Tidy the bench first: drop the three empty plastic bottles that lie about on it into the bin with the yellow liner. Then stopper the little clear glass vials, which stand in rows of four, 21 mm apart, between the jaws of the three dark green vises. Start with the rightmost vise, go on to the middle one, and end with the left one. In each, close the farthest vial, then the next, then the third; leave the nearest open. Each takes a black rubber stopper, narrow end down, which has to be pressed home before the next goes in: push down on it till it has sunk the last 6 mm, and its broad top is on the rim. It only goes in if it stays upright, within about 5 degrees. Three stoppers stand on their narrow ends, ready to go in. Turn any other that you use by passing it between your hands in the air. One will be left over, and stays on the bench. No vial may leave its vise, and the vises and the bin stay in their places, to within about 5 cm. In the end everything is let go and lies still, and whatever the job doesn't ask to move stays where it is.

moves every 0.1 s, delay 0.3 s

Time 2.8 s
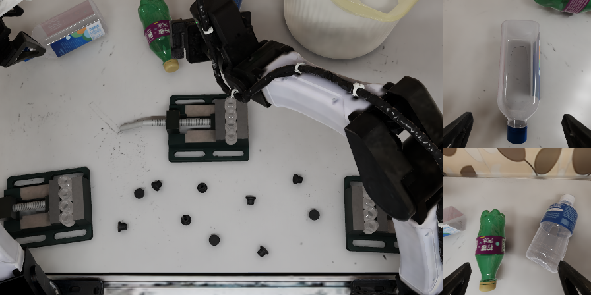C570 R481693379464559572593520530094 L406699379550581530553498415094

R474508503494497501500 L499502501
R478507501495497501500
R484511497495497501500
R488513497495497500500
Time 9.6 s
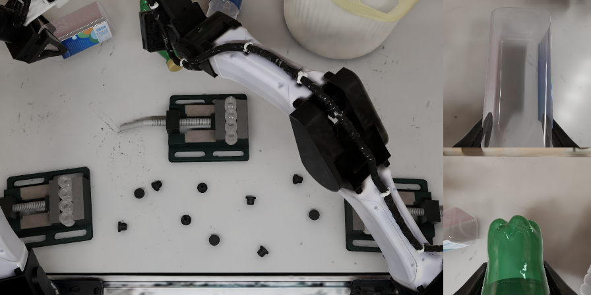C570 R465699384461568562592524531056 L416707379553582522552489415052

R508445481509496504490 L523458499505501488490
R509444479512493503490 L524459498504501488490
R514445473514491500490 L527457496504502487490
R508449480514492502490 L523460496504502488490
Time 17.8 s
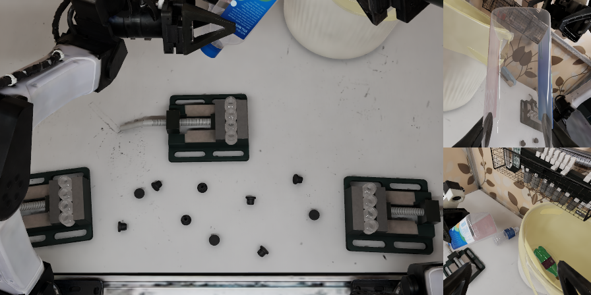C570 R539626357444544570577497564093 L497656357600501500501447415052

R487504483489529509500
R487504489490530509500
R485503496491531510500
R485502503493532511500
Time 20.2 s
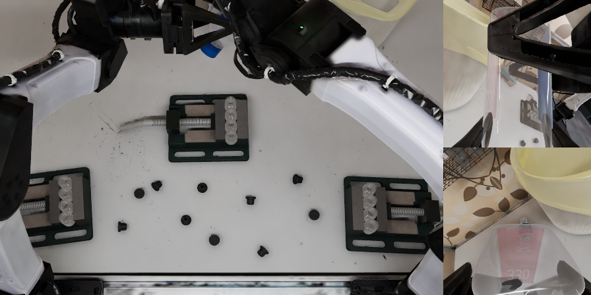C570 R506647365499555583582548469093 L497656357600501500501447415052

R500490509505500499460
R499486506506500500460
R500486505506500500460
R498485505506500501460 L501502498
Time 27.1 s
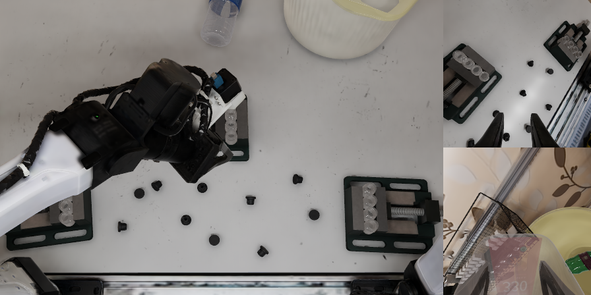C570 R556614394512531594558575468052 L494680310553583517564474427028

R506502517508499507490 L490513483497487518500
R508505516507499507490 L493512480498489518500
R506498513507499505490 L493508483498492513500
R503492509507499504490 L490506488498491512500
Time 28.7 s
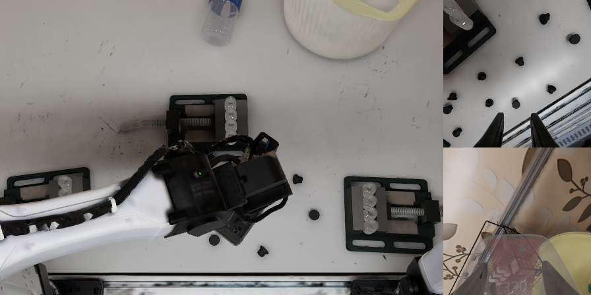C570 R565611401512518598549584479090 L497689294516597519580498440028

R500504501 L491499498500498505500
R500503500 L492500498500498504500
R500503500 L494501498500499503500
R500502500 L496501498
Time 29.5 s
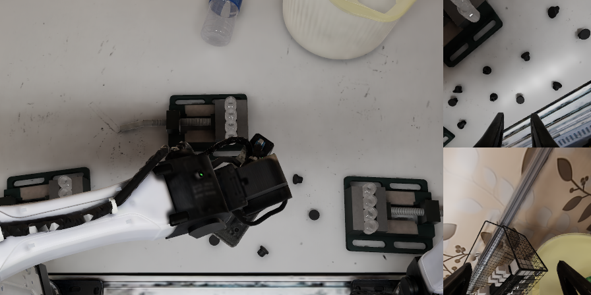C570 R565612401512518598549584478092 L495689293511598519582502442028

hold
hold
hold
hold
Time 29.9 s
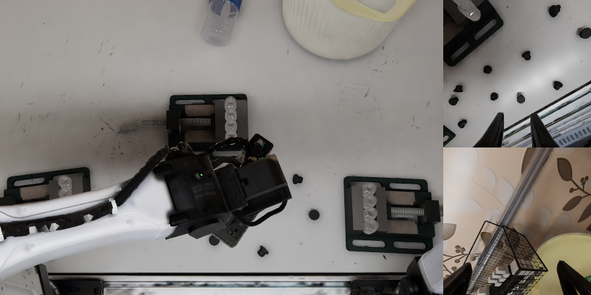C570 R565612401512518598549584478092 L495689293511598519582502442028

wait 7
R488495493
R475489487
R476487486
R470490479
R474492474503503501500
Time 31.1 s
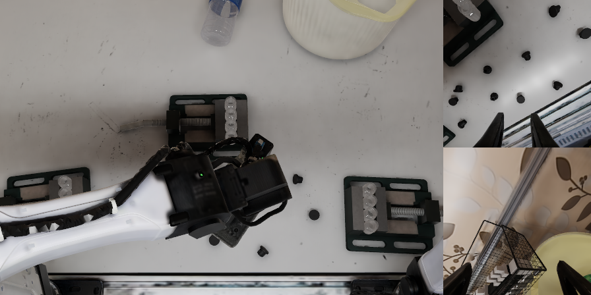C570 R563613401511520597550584477093 L495689293511598519582502442028

R475497468503504501500
R474494464502502501500
R476487463502500500500
R478485464500499499500
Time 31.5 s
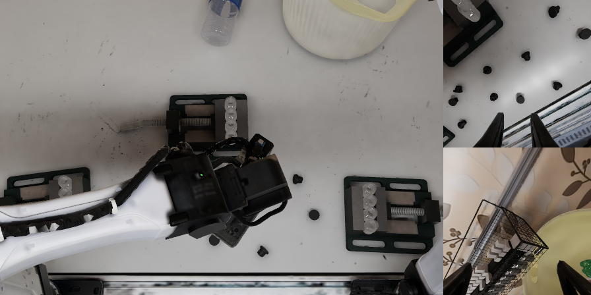C570 R550619396509526596552581473093 L495689293511598519582502442028

R478492463497498498500
R477501463494498497500
R477508464492498496500
R477510464492497495500
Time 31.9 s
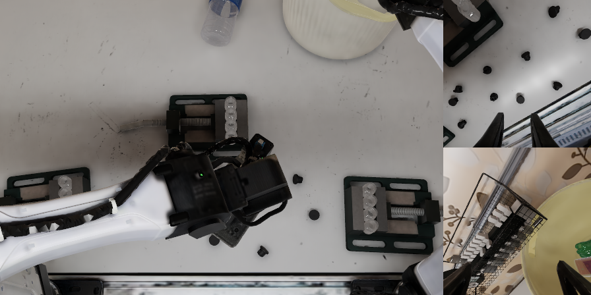C570 R539620388505528596556579474093 L495689293511598519582502442028

R478511464492497494500
R479509463492497494500
R479507463493497494500
R479507463493497495500
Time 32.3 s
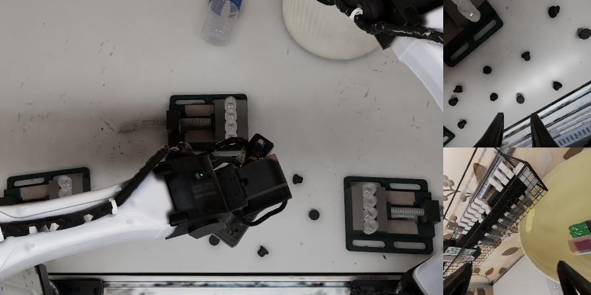C570 R528626380499538592562573471093 L495689293511598519582502442028

R480506464493498495500
R480507465493498494500
R480506466493498494500
R479507469494498494500
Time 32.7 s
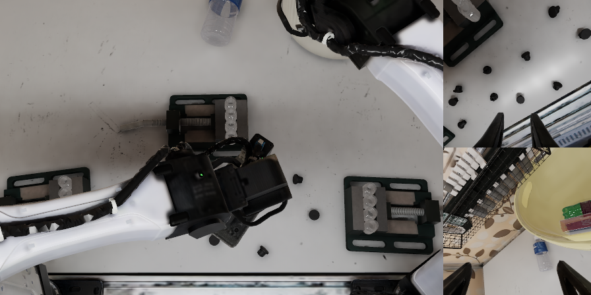C570 R517632370494547588569565469093 L495689293511598519582502442028

R478512472493497493500
R477519475492497492500
R476521476492497491500
R478525482493497491500
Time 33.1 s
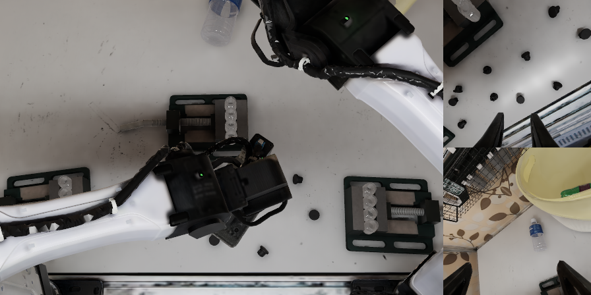C570 R507635360490554583575559470093 L495689293511598519582502442028

R479528487493497491500
R482529492494497491500
R486531502494496492500
R489532509494495492500
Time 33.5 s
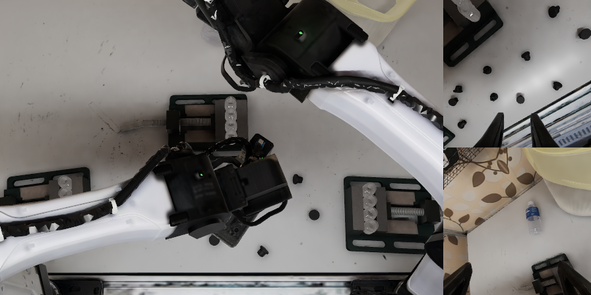C570 R497645354489563577582549471093 L495689293511598519582502442028

R490532514494494492500
R492532520494492493500
R496529527494492493500
R499526530495492494500
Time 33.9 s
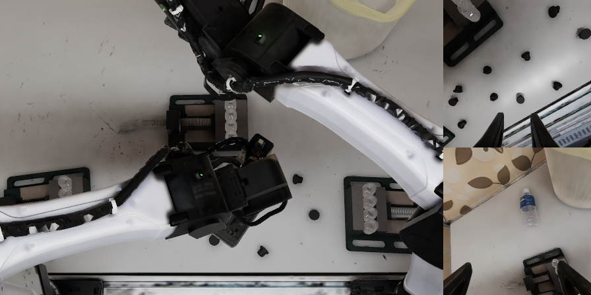C570 R492657355492570571588539472093 L495689293511598519582502442028

R498524531496492495500
R497526530496492496500
R496526530497492496500
R496527531499494498500
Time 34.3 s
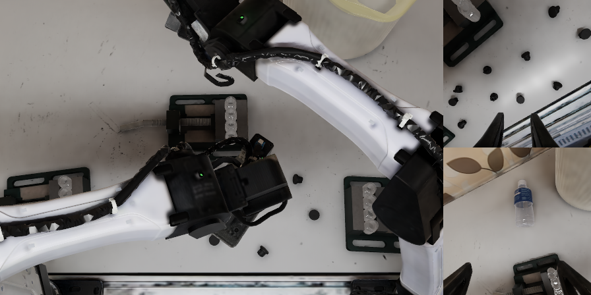C570 R492670364493577564592529475093 L495689293511598519582502442028

R496526531501496499500
R496525531
R495525533503499502500
R496523534503499502500
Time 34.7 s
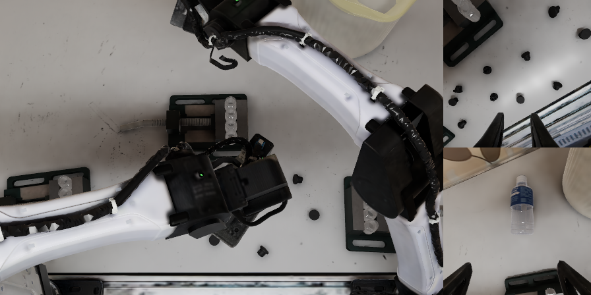C570 R493681373493580559595524478093 L495689293511598519582502442028

R496521532503500502500
R496513526503500502500
R497509520503500502500
R497507516503500502500
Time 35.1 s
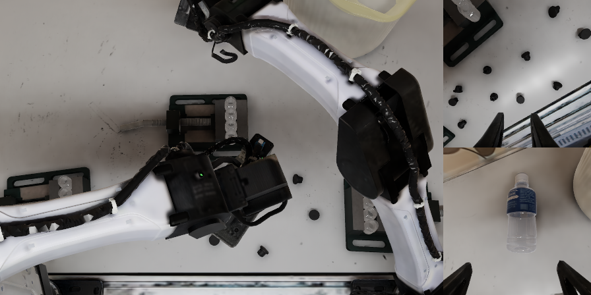C570 R493694382493581559595523479093 L495689293511597519582502442028

R497506515503500502500
R498506515503500502500
R498505513503500502500
R499503512503500502500
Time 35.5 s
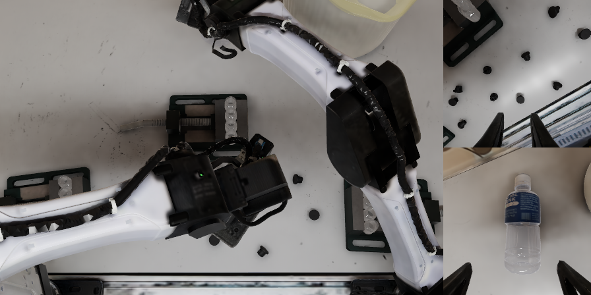C570 R492698386493580559595524480093 L495689293511597519582502442028

R499502511
R499504510
R500506510
R500505509
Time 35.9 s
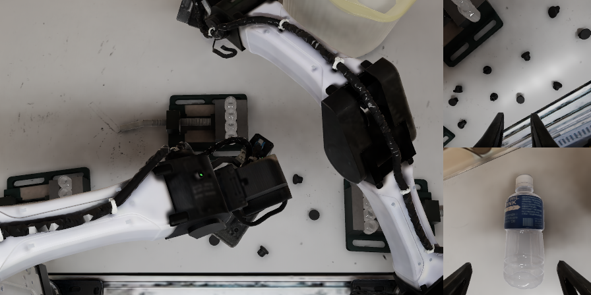C570 R492700388491580560595525480093 L495689293511597519582502442028

R500501508
R499496507
R499493506
R499493506
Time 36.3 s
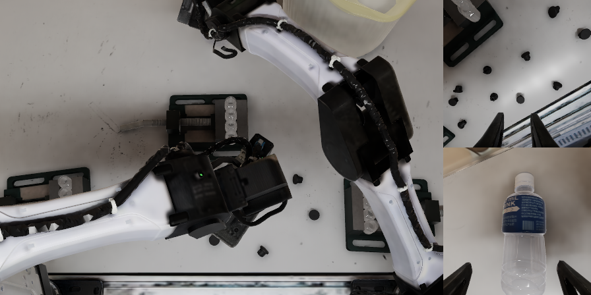C570 R492704389492580559595524480093 L495689293511597519582502442028

R500495505
R501498503
R501500502
hold
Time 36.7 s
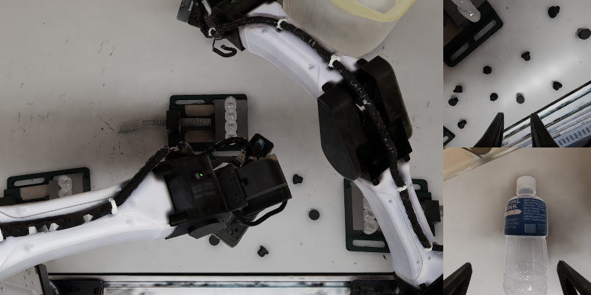C570 R492702390491579561595526481093 L495689293511597519582502442028

hold
hold
hold
hold
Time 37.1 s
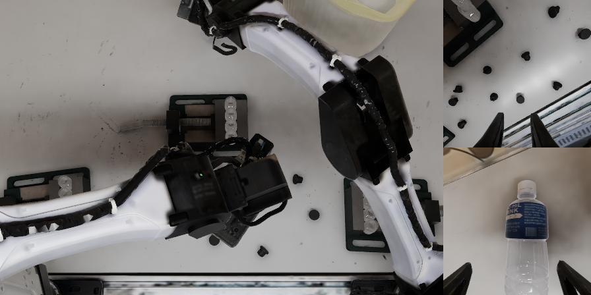C570 R492702391491579561594526480093 L495689293511597519582502442028

hold
R502510505500502499500
R502519509500503499500
R504524512499504499500
R505520508499504499500
R505513509500504500500
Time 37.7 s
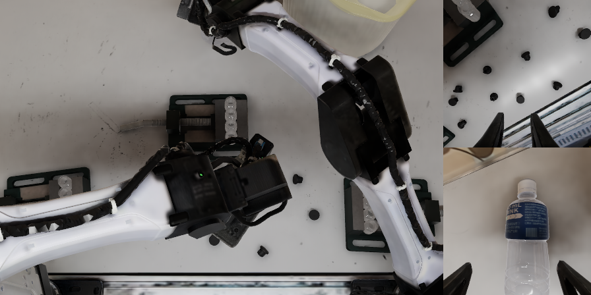C570 R491704392491579561594526480093 L495689293511598519582502442028

R503506509501504501500
R501504511502504501500
R501506509502503501500
R502508507501503500500
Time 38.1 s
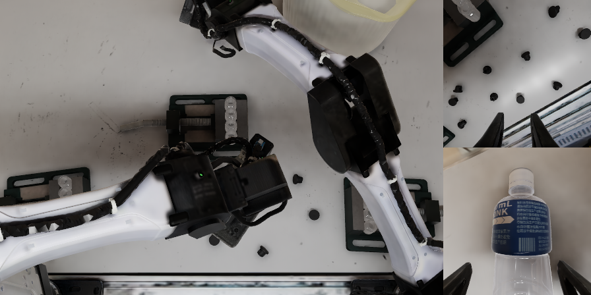C570 R492711394493580560594525478093 L495689293511598519582502442028

R503508506500503500500
R502507507501503500500
R503506507500503500500
R504505505500503500500
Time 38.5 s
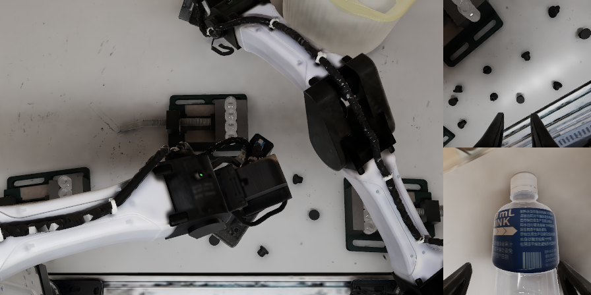C570 R491713397493579561594526478093 L495689293511598519582502442028

R504503503500503499460
R505504499499503499460
R505504499499502499460
R505504498499502499460
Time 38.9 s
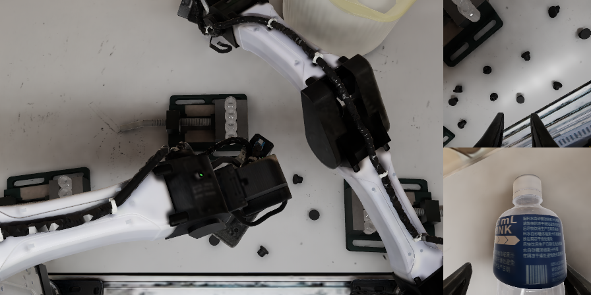C570 R491714399492578562594527477067 L495689293511598519582502442028

R505504498499502499460
R505504498499502499460
R504504498499502499460
R503504498
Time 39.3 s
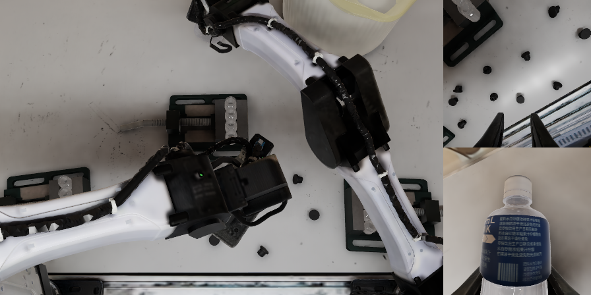C570 R491714399493578562594527477058 L495689293511598519582502442028

R503503497
R502503497
R502503497
R502503497
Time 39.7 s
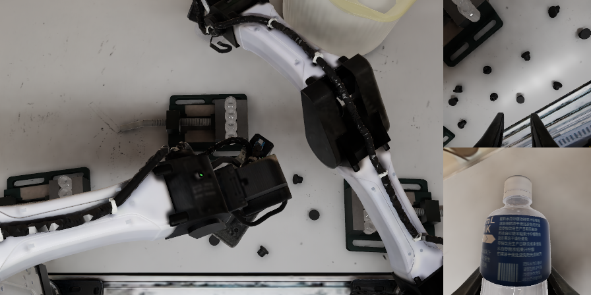C570 R492714399494578562593527476058 L495689293511598519582502442028

R502503497
R502503497
R501503497
R502503497
R502503497
R501503497
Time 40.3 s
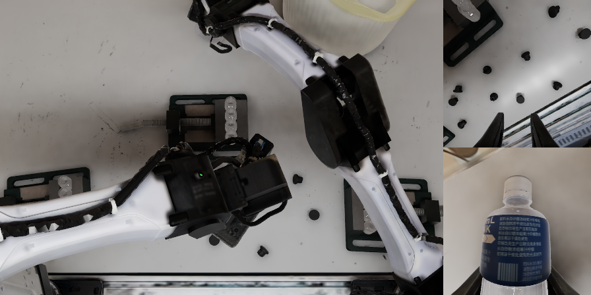C570 R492714399494578562593527475058 L495689293511598519582502442028

R501503497
R501503498
R501488498 L508501492500502499500
R501473498 L516501483500505499500
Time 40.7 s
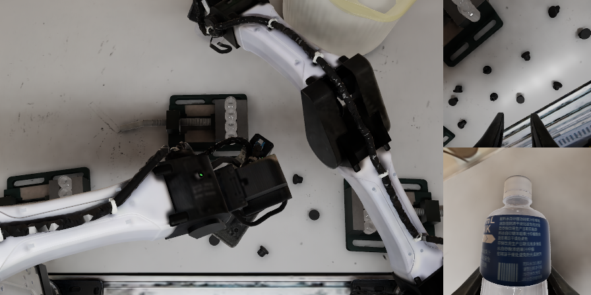C570 R492714399494578562593528475058 L495689293511598519582502442028

R501468498 L518501482500506499500
R495458493 L520501484500505498500
R490451489504499503490 L522502487500505498500
R486440483506499505490 L526502486500506498500
R486437489508500506490 L523501490500504498500
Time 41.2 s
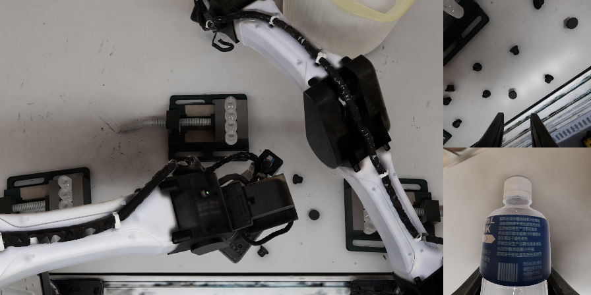C570 R494712396498582557594521473058 L498689287513597518577502436028

R480430486510500508490 L524500490500504497500
R478429483511500509490 L524500489500503497500
R480432476510500509490 L528501485500505497500
R481439484510500509490 L524501489500503498500
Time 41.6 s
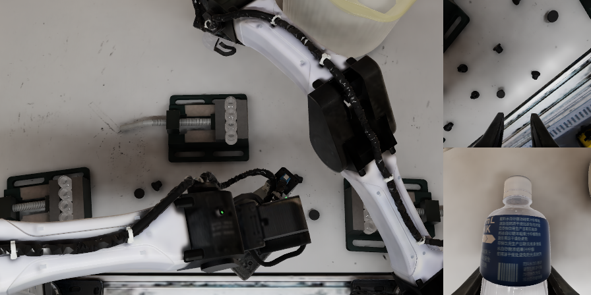C570 R495707389501584554595516473058 L502689282515597517573501431028

R480437485511501509490 L517501496
R481438484511501509490 L511500501
R483438477510501508490 L509500503
R483434472510501509490 L509500503
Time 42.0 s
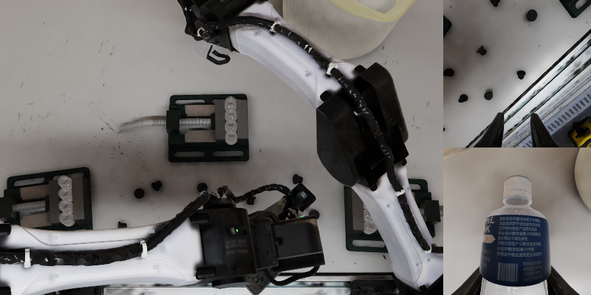C570 R492698380500584554595517474058 L507690278517597516569500427028

R482430472511502510490 L509500503
R484431473511502510490 L507500502
R488433478517507510490 L504501502
R493437480523511510490 L502501501
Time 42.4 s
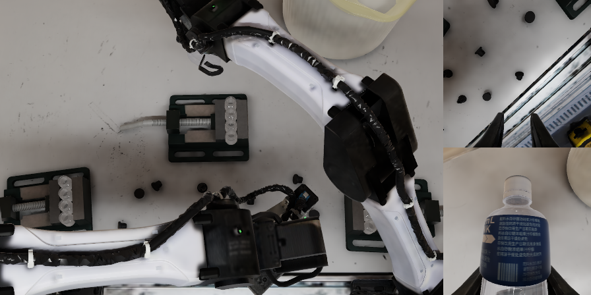C570 R490690370501583555595516474058 L508689278517597516569500428028

R497436485527515511490
R497431491531517514490
R499425499534518517490
R504423503535519517490
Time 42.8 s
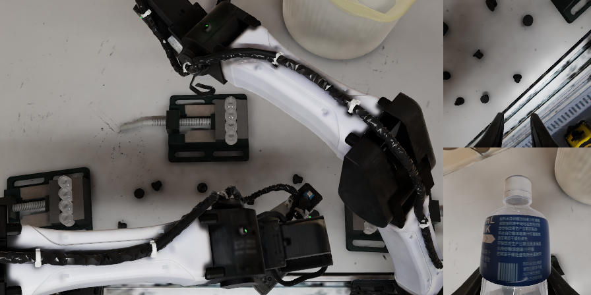C570 R490681360506578563594517471058 L509690278517597516570500428028

R509422506535520518490
R511423508534520518490
R515426509534520518490
R518427510533520518490
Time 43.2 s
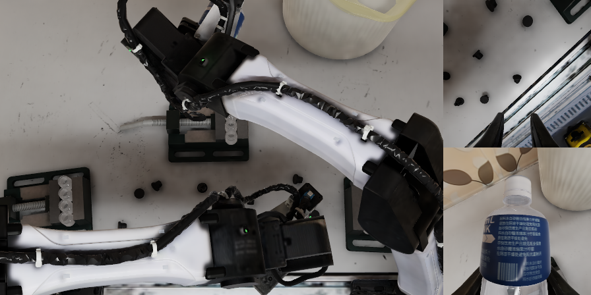C570 R492670357513561578589527463058 L509690278517597516570500428028

R520429510533520519490
R520429510533520519490
R523429510532520520490
R525430509532520520490
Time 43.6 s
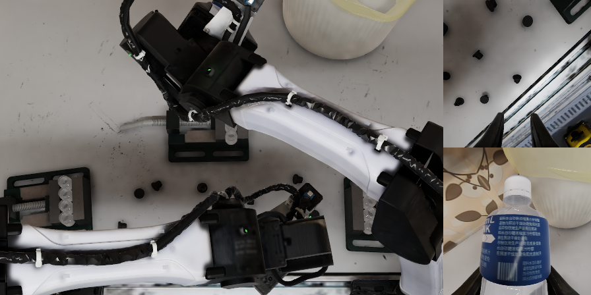C570 R497659359525542587581541457058 L509690278517597516570500428028

R527431508531520520490
R530431509531521520490
R531432508531521521490
R532433507531520521490
